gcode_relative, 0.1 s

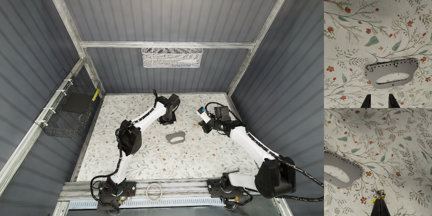R 330 -195 156, 53 42 -74, 65 -76 4, 1. L 351 8 128, 12 -12 -99, 12 -98 13, 22. Camera -119 67 876, 63 -2 -78, -3 -100 1

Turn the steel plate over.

T1 G91 G1 X-2.0 Y-11.7 Z-0.3 A-1.8 B0.4 C1.2 S0.0
T2 G91 G1 X-2.7 Y-10.3 Z-4.0 A0.2 B0.4 C0.9 S23.2
